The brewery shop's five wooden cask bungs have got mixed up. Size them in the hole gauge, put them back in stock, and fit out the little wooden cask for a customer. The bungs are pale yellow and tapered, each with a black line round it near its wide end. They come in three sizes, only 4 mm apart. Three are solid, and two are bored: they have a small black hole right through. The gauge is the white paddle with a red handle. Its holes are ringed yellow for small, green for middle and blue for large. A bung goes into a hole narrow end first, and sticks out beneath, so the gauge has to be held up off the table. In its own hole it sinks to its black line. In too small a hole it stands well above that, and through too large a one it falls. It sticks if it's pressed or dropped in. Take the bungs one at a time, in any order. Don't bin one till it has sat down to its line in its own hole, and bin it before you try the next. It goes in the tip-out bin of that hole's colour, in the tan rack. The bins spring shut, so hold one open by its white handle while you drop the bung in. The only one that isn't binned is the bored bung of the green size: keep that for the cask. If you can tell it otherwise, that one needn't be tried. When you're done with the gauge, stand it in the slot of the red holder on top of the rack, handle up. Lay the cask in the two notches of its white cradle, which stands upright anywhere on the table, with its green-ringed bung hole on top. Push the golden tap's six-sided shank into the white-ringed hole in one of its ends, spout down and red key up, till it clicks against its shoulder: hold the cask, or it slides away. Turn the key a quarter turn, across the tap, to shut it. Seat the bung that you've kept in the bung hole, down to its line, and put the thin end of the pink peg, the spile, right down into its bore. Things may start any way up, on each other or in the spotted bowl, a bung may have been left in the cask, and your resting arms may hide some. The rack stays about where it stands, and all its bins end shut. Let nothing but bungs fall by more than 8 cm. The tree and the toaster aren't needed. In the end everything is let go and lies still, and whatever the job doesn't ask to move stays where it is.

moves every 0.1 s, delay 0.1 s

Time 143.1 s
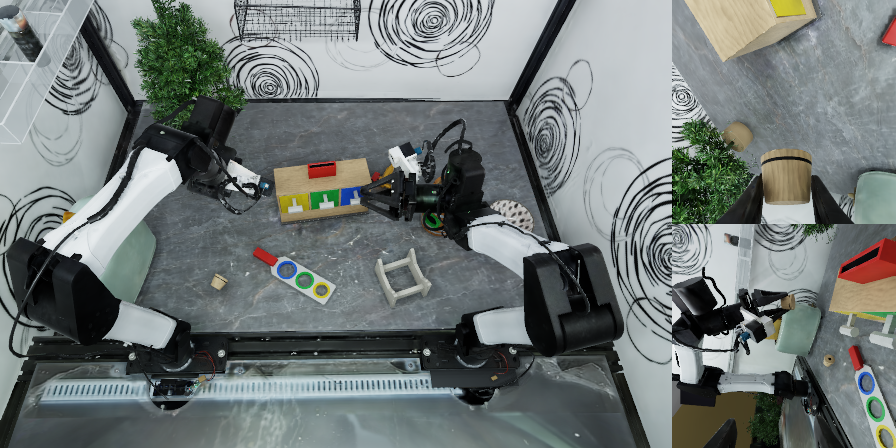C559 R512664365401508508509598520054 L449671380502586551480550416033

L618471505512502429490
L613459492508507429490
L607448481506511430490
L590451470502514438490
L577458463499516445490
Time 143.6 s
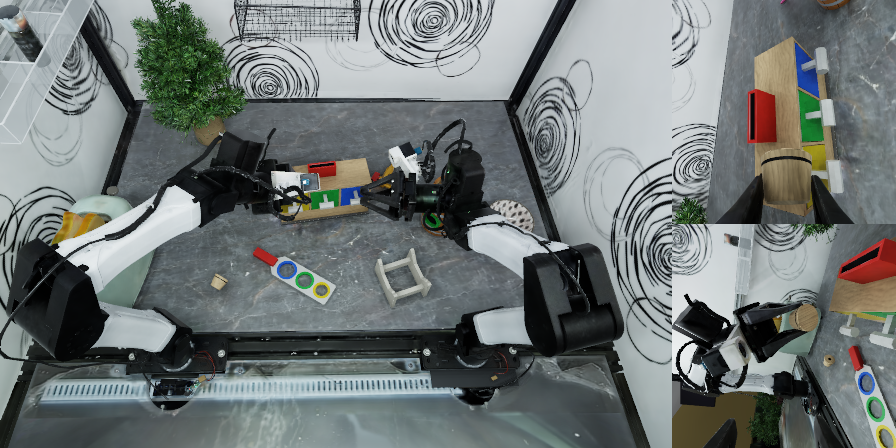C559 R512664365401508508509598520054 L488673373563559551518553417033

L556469464498515458490
L541477466497513468490
L526474479500509477490
L518473489502506483490
L513473495503504487490
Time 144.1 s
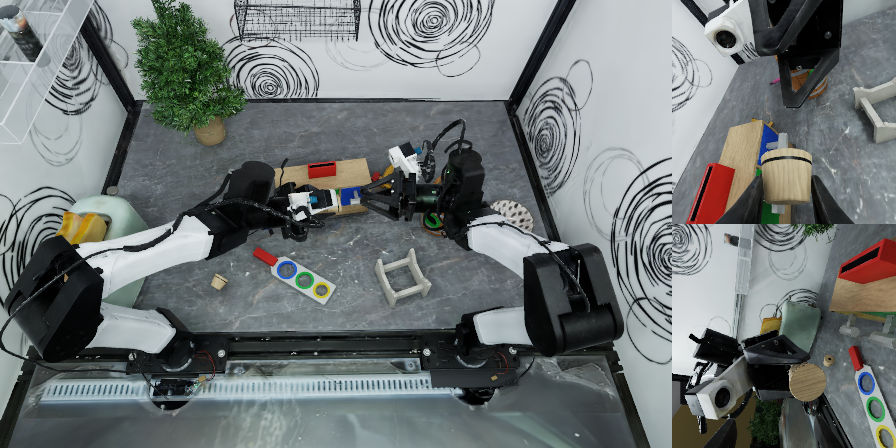C559 R512664365401508508509598520054 L498673365580543542523543413033

L510477495503504490490
L509481495503504492490
L508483494503504493490
L507485495503503494490
L504489496502502496490
